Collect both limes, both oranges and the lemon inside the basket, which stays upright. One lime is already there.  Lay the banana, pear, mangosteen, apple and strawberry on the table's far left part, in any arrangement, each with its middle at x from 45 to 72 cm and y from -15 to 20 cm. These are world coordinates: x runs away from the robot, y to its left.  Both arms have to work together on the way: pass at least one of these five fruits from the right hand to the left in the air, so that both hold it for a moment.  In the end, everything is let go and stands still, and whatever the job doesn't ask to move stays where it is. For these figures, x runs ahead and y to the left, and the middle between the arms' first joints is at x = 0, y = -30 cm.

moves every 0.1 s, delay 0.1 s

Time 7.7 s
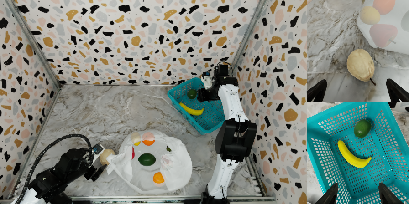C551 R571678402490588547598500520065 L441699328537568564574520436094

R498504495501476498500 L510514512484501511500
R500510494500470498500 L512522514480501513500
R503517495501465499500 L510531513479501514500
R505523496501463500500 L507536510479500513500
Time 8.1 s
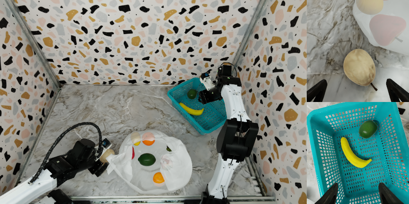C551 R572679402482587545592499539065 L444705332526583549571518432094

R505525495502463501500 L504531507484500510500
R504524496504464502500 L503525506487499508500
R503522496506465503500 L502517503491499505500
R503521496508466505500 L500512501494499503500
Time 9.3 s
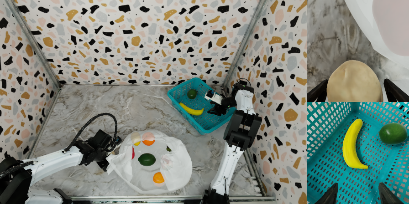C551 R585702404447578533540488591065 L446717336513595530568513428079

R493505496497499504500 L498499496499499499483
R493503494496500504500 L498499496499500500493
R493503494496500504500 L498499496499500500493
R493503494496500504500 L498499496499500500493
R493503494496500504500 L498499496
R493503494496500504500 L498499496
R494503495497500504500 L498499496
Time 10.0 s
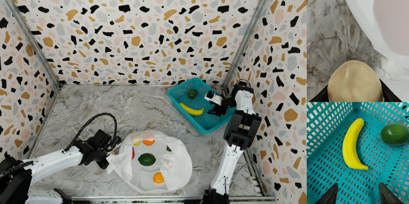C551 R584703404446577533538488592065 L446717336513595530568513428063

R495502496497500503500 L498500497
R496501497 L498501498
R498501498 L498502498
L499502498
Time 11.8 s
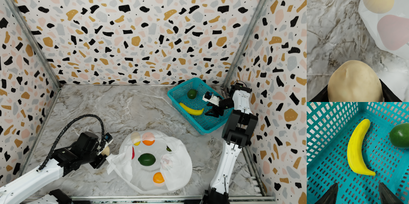C551 R580707404441577525535496594065 L442702338523584549575516436063

R483514506499494500500 L493484578496484500490
R485513504499495500500 L494488580497486499490
R487513503499495500500 L495487582499487498490
R486514503499495500500 L496491581500488498490
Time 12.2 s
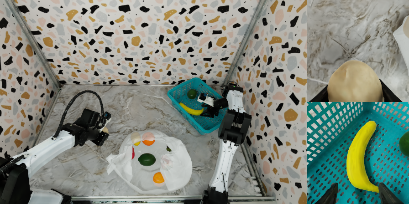C551 R575712406439577520529498596065 L438699362512588546585515449062

R486515501498495500500 L496495580501489498490
R486514500498496500500 L495499579502490497490
R487513500499496500500 L494501580503491497490
R489511500499496500500 L494503580504491497490
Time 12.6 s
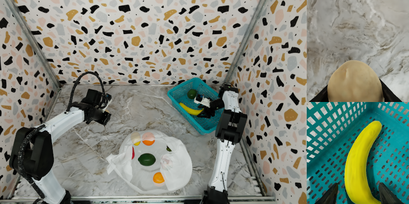C551 R571717407438577517526500597065 L436699389508587548590514459062

R491510501499497500500 L495504580505492497490
R493509501 L495510579506493496490
R494506499 L495515577506493496490
R496503499500498500495 L496527559503495497490
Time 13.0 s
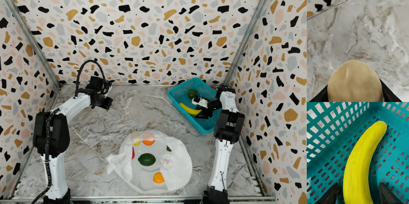C551 R569720407437577515524501597065 L434702415506585553593514467062

R496503499500498500495 L498537541499496498490
R497502499500498500494 L501536520497498499490
R497503499 L503530511497499500490
R497502499500498500494 L503518507
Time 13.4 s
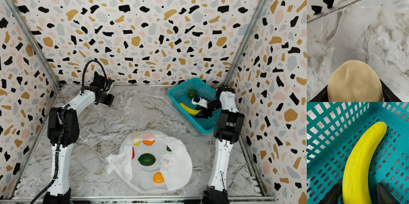C551 R569720408437577515524501597058 L432713426505586552594513470062

R497502498500498500495 L503509508500499499490
R497502497500498500461 L503503509
R498502497499499500463 L503502508
R499503498499499500480 L502504506
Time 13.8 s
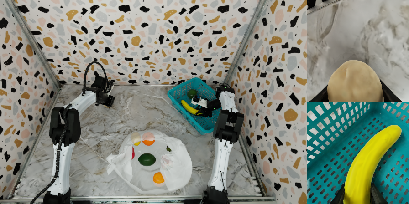C551 R568720408437576515523500597033 L432716427505586550594513469062

R500502498499500500487 L502504505
R500502498499500500487 L502504506
R500502498499500499487 L502504506
R500502498 L502503505
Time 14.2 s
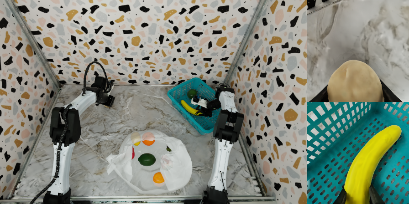C551 R568720408437576514523500597030 L432716427505586550594513470062

R500502498 L501502502
R500502498 L501502501
R501502498 L501502500
R501502499 L501501501500500500530
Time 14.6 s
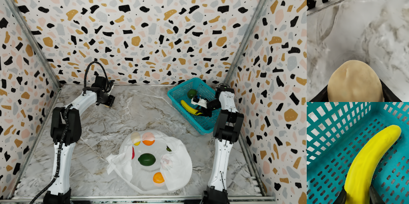C551 R568720408437576514523500597030 L433717428505586551595512471062

R501502499 L501501500500500500530
R501502498 L501501501501500500520
R501502499
R501502499 L501498501
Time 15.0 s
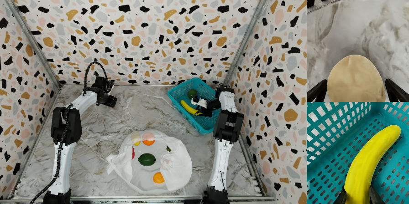C551 R568720408436576514523500597030 L433717428505586550595512471091

R501502499
R501502499
R501502499
R501502499
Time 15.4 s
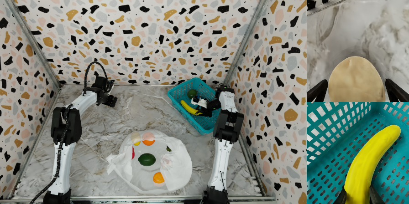C551 R568720408436576514523500597030 L433717429505586551595512471091

R501502498 L499499498
R501502499 L500498499
R501502499 L500496500
R501502499 L500494501
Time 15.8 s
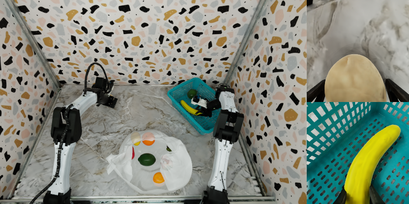C551 R568720408436576515523500597030 L433719428505586550595512471091

R501502499 L500494501
R501502499 L500494501
R501502499 L500494501
R501502499 L500494501
R501502499 L500495501
R501502498 L500495501
R501502498 L500495501
R501502498 L500495501
R501502499 L500495501
R501502498 L500495501
R501502499 L500496501
R501502499 L500497501
R501502498
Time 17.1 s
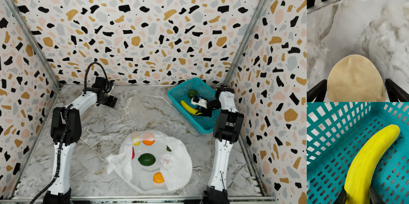C551 R568720408436576515523500597030 L433718428505586551595512471091

R501502498
R501502498
R501496499500500499490 L501493499
R501490499501500498490 L501486497501501500500
R502473498504500497490 L509466493505506497500
R502456497507499495490 L517447488509512495500
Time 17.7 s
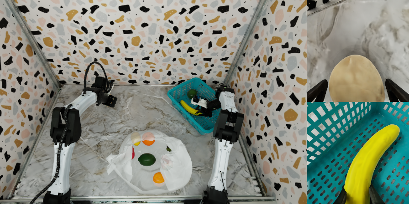C551 R568720407437576514523501597029 L433714428506585552595512471091

R501435497512497491490 L533438476514526491500
R499415501518495488490 L549436469518539487500
R488405499521491486490 L555450462520545487493
R478406495522487486490 L556463460520547488493
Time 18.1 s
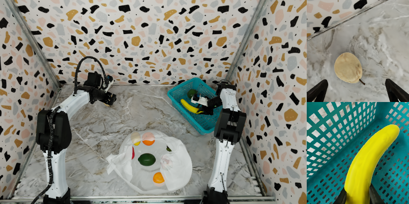C551 R567709405442580516519495598029 L440695419525577559587508452090

R462424486517483487490 L554475457521547489490
R452442480513481488490 L553479456522546489494
R445461475509480489490 L553479454524546489491
R442471474507479490490 L553476453527546488493
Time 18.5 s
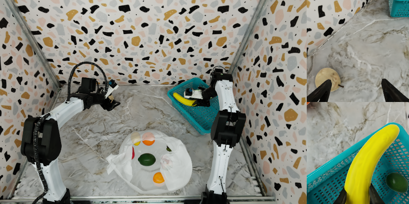C551 R554689400450585517499480598029 L453686405557562554562510422078

R442476475508478490490 L552476453528546487490
R442477477509477491490 L550479451529545487493
R445478478509478492490 L547486456526541487494
R448477481510480494490 L544492458523537488500
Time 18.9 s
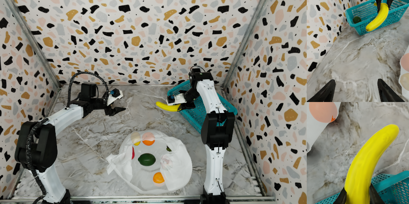C551 R532689391456589504472482594029 L466679392582542538529526408067

R457477485510483496490 L538500469517530490500
R465475489510487498490 L532509477511524492500
R476473495510492501490 L523520489503515496500
R483472500510495502490 L516530497496509499500
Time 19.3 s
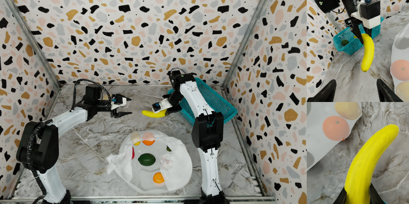C551 R516690383461592496453484587029 L477674384594529521507542410065

R492472505510498503490 L510529500494505500500
R497471507510499503490 L507521500496504500500
R500471509509500504490 L505516499497504500500
R500471508509500504490 L506515499497504500500
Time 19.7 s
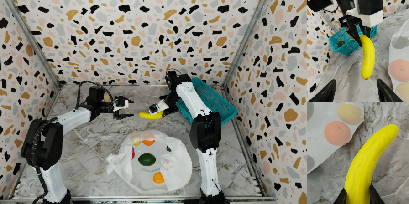C551 R513689382462592495450484585029 L478678384594529518504541409065

R500473508509500504490 L505515499497503500500
R500475507508500504490 L505517498496503500500
R499476506508500503490 L504517497496503500500
R498480505507500503490 L503512498497502500500
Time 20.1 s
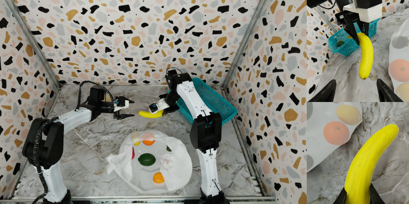C551 R513687383461592498450480584029 L479680384594529516503540408065

R499488503504500502490 L502504499
R499497502
R499503502
R499505501
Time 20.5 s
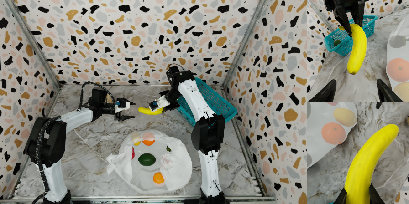C551 R513681384459591503450475583029 L480682383595529514502538408065

R500505501
R500505501
R500505501
R499505500
R499505500
R499505500
R499505500
R500505500
R500505500
R500504500
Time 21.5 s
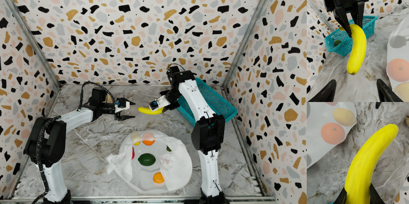C551 R513681384459591503450475583029 L480682383595529514502538408065

R500503499
hold
hold
hold
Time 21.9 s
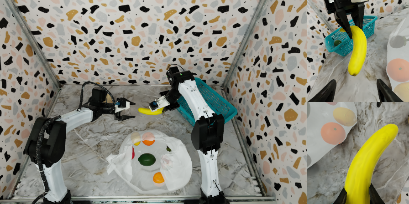C551 R513682384459591502450476583029 L480682384595529514502539408065

L502502501500501500500
L504503502499502501500
L513504505499504501500
L520508507499506501500
L525514503498507501500
L526517499498507501500
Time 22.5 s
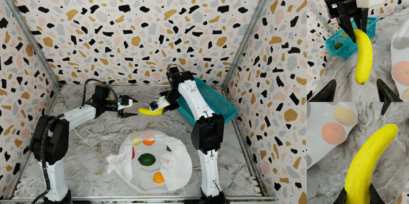C551 R513683384459591502450476583029 L485680386595529511498541409065

L521516495497506501500
L518513496498505501500
L511510497498503500500
L507509498
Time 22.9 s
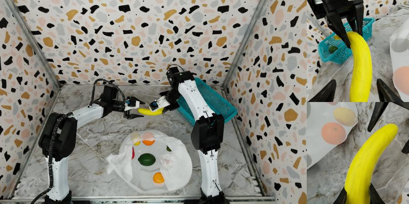C551 R513683384459591502450476583029 L492683386595530505492540409065

L503509499498501500488
L501508500499501500488
L501507500499501500493
L501506500
